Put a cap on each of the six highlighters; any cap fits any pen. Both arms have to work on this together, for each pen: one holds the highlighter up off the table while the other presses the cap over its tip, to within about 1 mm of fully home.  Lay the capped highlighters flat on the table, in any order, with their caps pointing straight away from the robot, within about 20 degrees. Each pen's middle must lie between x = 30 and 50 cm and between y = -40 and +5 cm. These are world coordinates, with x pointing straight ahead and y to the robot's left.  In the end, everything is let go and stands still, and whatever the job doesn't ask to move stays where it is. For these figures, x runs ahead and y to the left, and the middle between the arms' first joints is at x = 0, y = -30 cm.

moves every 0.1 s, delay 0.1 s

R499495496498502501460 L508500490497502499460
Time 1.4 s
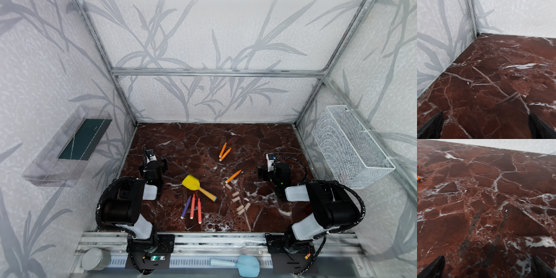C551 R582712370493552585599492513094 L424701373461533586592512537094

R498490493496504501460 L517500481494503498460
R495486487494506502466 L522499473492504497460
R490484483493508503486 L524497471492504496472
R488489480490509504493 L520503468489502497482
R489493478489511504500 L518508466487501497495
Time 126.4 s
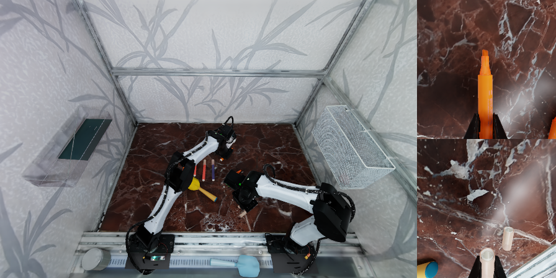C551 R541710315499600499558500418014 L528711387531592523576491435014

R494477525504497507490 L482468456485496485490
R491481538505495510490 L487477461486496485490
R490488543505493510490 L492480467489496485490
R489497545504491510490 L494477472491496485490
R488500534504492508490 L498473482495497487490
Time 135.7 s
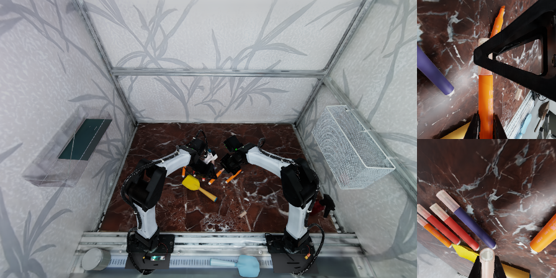C551 R519707361457590509567538437014 L512704348566574486565434462014

R469489449484487514490 L516481543521497492490
R467488447483486514490 L517480545522497492490
R467488447483486514490 L517480545522497492490
R468488447483486514490 L517480545521497492490
R468488447483486514490 L517480545521497492490
R468488447483486514490 L517480545521497492490
R468488447483486514490 L517480545521497492490
R468488447483486514490 L517480545521497492490
R468488447483486514490 L517480545521497492490
R468488447483486514490 L517480545521497492490
R475491459487490511490 L514484534516497494490
R483494470491493507490 L510489524510498496490
R491497482495496504490 L507494513505498498490
R499500495500499500490 L503499503499499500490
R501501497501500499490 L502500500498499500490
R500500497500500499526 L502500500
R500500497500500500526 L502500500
R500500496500500500520 L502499500
R501500497 L502499501
R501500497 L502499501
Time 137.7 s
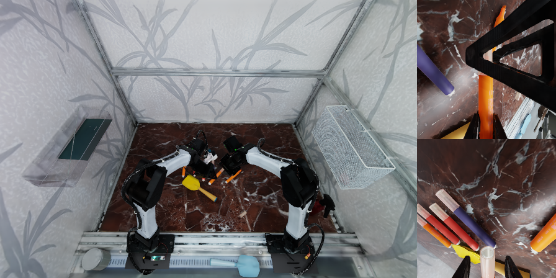C551 R519707361458590509568538437038 L512704348566574486565434463014

R501500497 L502498501
R508491500 L489496501502497503490
R516483503 L475495501505494507490
R519482498499500498500 L461496506508491511490
R519485493499501497500 L452495511510488513490
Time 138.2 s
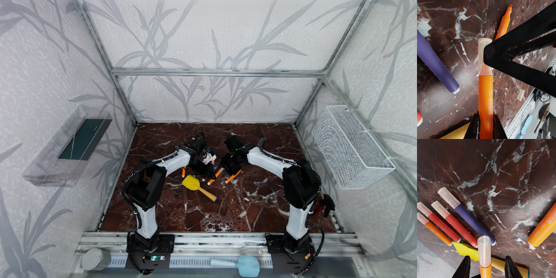C551 R520704360458590509567538437038 L509705348564576488569436465014

R515489490498500496500 L456494514510489513490
R516496481497501494500 L456497515510489514490
R518503471495503492500 L455500514510489515490
R518507468495503491500 L457500512509490514490
R517506464495504490500 L455500514510490515490
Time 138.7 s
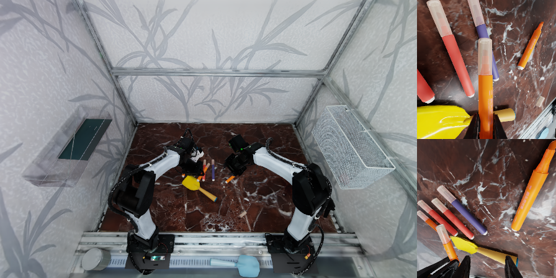C551 R525700355461592510567535435038 L493705354553585505582450471014

R517506464495505490500 L454501515511490515490
R517507466495505490500 L456501514510491514490
R519507466495506490500 L455502516512491515490
R519508465495506489500 L455503519513491515490
R519508466494506490500 L458503518513492515490
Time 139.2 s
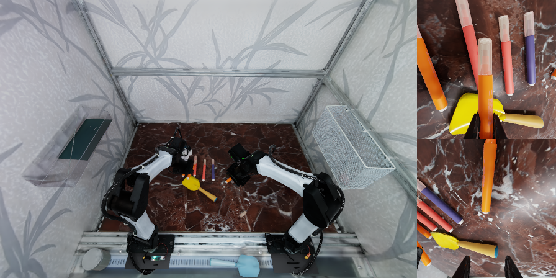C551 R530700340471595508568527432038 L476707359536592518592467480014

R519508465494506489500 L457503520514491515490
R521508464494507489500 L455502522515491516490
R521509466494506489500 L458501521514491515490
R522509462494507488500 L458502523514491515490
R523509460494508487500 L459504523515491515490
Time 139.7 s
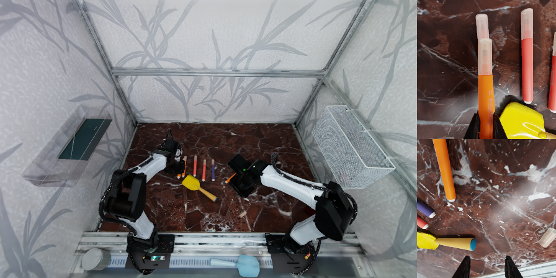C551 R534701327479598506566519428038 L462712364519594529598483489014

R521509465495507488500 L466503519513493513490
R523511466494507487500 L471506517512493512490
R524515465494508486500 L476508516511494511490
R523522469494507486500 L481512513509495509490
R520525476495507487500 L485514510507496507490
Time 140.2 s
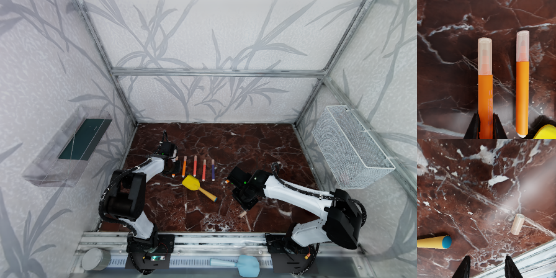C551 R538703315487599503565510424038 L454716367508592538600494495014

R516523489496507489500 L489511509506497506490
R511521495497505491500 L491508508505498505490
R508517498498503493500 L492505508505498504490
R508514498498502493500 L492505506504499504490
R509511498498501493500 L492505503503499504490
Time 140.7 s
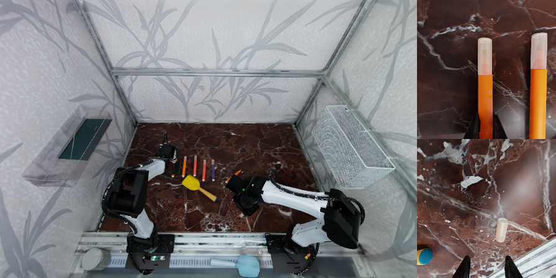C551 R540708311493600501561505421038 L453719369505591541600497496014

R509509498498501493500 L492504501502499504490
R509509497498501493500 L492504500501499504529
R509509497497501493500 L492504500501499504529
R508508497498501494500 L492504500501499504522
R506504498498500496500 L492503500501499504500
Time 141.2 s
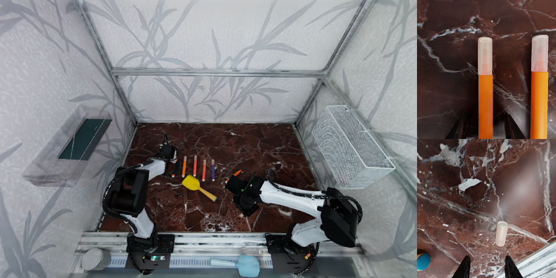C551 R540710311496600501560503420038 L453720369505591542600497496041

R505501498 L493499499501499503500
R504501498 L494495498
R503501499 L495487496
L496479495
L497469494
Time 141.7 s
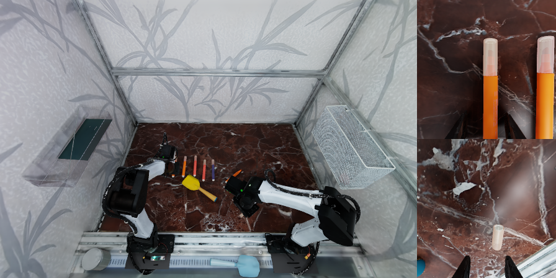C551 R541711311498600500560501420038 L452720369502591542600499497041

L499460496
L510458498503505500500
L521461497503510500500
L534472495501514500500
L544480494501517500500
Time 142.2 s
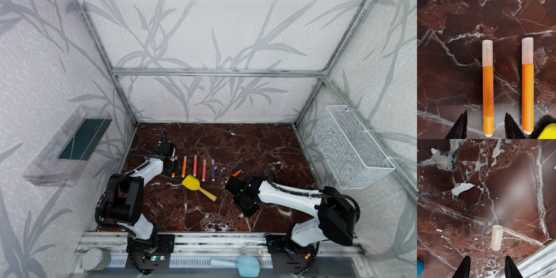C551 R542711310499600499560500420038 L454711367503591542600500493041

L545483495501517499500
L545485496502517499500
L546485498502517498500
L546487498502516498500
L548489498501517498500
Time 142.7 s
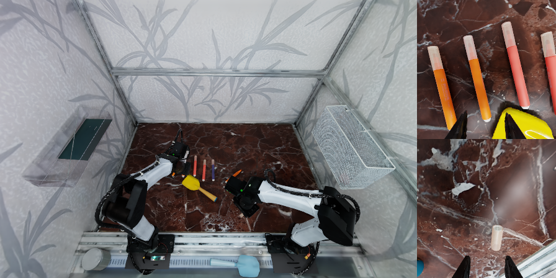C551 R542711310499600499561500421038 L470708364511591541596501472041

L548491497500517498500
L547491497500517498500
L548491496500517498500
L549490495500518498500
L549491495500517498500
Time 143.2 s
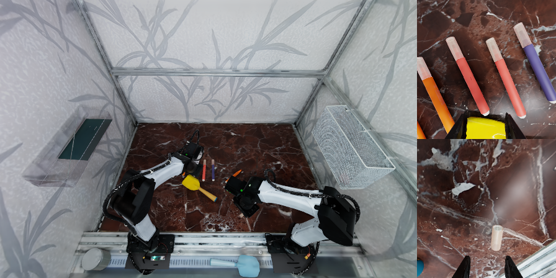C551 R542711310499600499561500421038 L487708363518591538588502453041

L549490495500517498500
L548491494499517498500
L546491494499517498500
L534491495499513498500
L529492495499511498500
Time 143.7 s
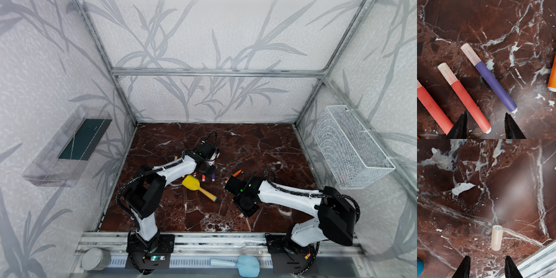C551 R542711310499600499561500421038 L504707362526591534577502436041

L526492495499510498500
L526492495499510497500
L525491495499509497500
L522491495499508497500
L520491496499507497500
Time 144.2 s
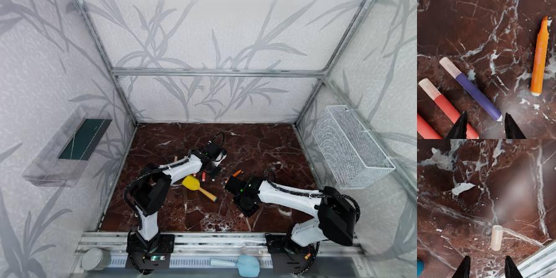C551 R542711310499600499561500421038 L511707361528591531570502429041

L519492496499507498500
L518492496499506498500
L518492496499506498500
L517491495499506497500
L514492496499505497500
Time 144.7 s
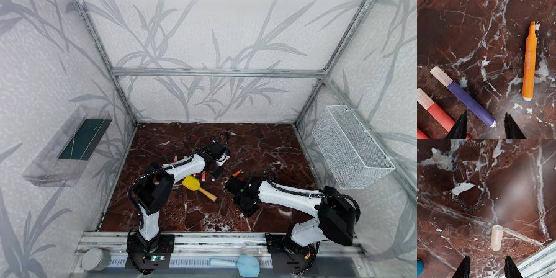C551 R542711310499600499561500421038 L515707360530591529566502425041

L511492496499504497500
L510492497499503497500
L510492497499503497500
L510492497499503497500
L510492497499503497500
L508493498500502498500
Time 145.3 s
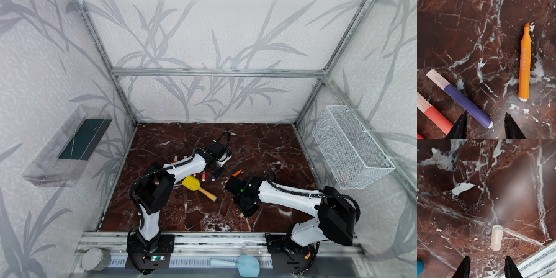C551 R542711310499600499561500421038 L517706360531591528565501424041

L505496498
L502498499
hold
hold
hold
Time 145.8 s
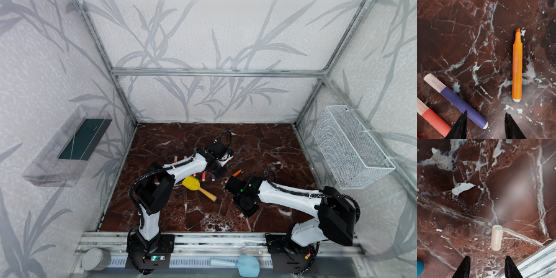C551 R542711310499600499561500421038 L519705359533590527563500423041

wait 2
R504507495501502501500
R507515490501504501500
R507519490501505501500
R501516495502505503500
R494511502503504504500
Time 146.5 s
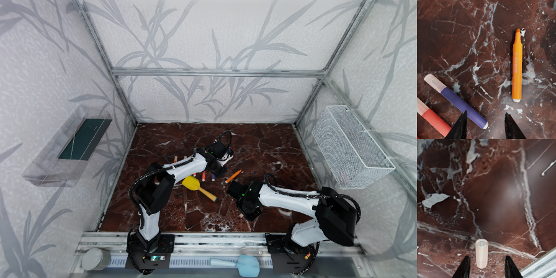C551 R546717307501600497558497419038 L519705359533590527563500423041

R493510503503503504500
R493509503502502503500
R495510502
R496509501
R497508501
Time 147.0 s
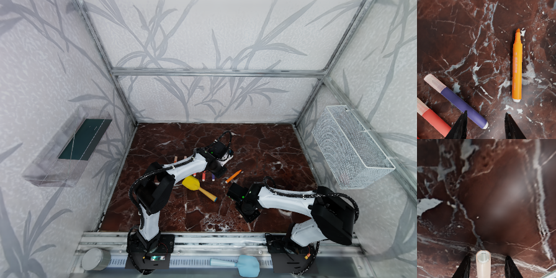C551 R545720308499600499557500418038 L519705359533590527563500423041

R498508500
R498509500
R498509500501501501479
R498509500501501501479
R500509498500501500489
R500509498
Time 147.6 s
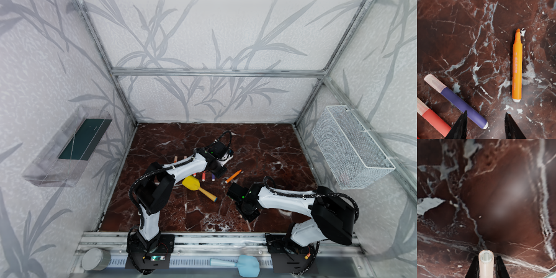C551 R544720308498600500557500418019 L519705359533590527563500423041

R500509499500501500482
R500509499500501500482
R500500498500501500487 L505500496
R500491498500501500487 L509501493
R500481498500501500487 L515502488
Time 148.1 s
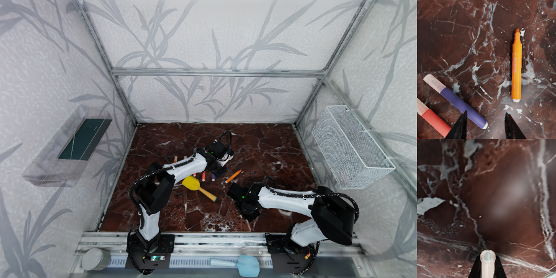C551 R544720308498600500557501418014 L519705359533590527563500422041

R499472499 L518503487
R497460500 L521504487
R497454501 L522505488
R504457508505499504490 L520508492
R511463516509498506490 L517510496500497499500
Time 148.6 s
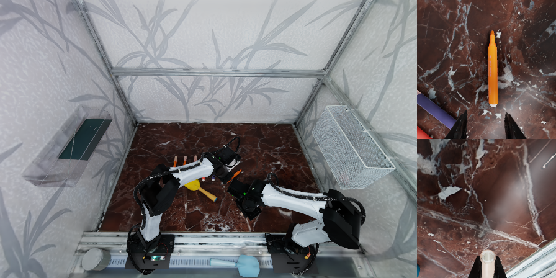C551 R544711309497600500557502418014 L527707352533591525561500421041

R518474527512497509490 L511510503501497499500
R520482538515496510490 L507509506501497499500
R518491535514495507490 L505506507502497498500
R514495536515492507490 L505504506502498498500
R510494538516492509490 L504504506502498498500
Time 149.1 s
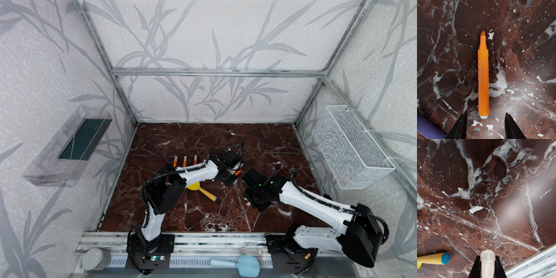C551 R551703318487598512555517418014 L531711351533591525562499421041

R509493539516492510490 L503505505
R505491535515492510490 L502505504
R500491530514492509490 L501503503
R498491525513492508490 L500501503
R497490522511493507490 L500501503
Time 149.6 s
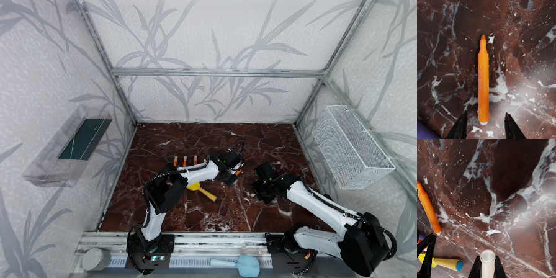C551 R558703328479595522556530423014 L532712352534591526562499422041

R497490520510495507490 L500501503
R497490518510496506490 L500501502
R497491517510496506490 L499502501
R497491517509496505490 L499502500
R498490518509497506490 L498502499
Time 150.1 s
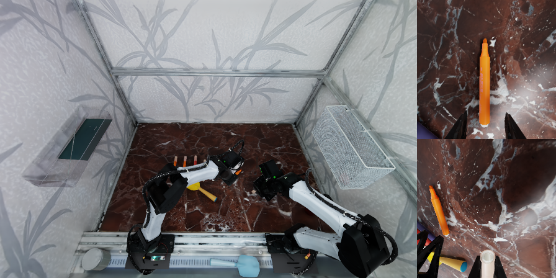C551 R559703333475593527558537427014 L532711353534590527563500422041

R497490515509497505490 L498503499
R496491512508498504490 L498503499
R495492509507498503490 L498503499
R495491509507498503490 L498503498
R495491509506498503490 L498502498
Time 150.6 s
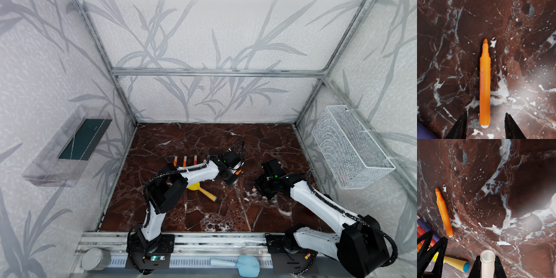C551 R560703334473592528558539429014 L532712353534590527563500422041

R495491509506499503490 L499502499
R496492508505499503490
R497494506504500502490
R498496504
R500498502
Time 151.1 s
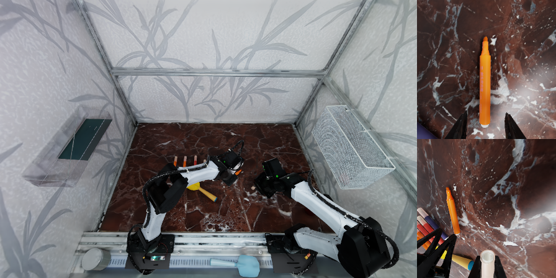C551 R559701336470590533558544431014 L532712353534590527563500422041

hold
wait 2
L503507502
L505515505500501500500
L506519506
L507517506500502500500
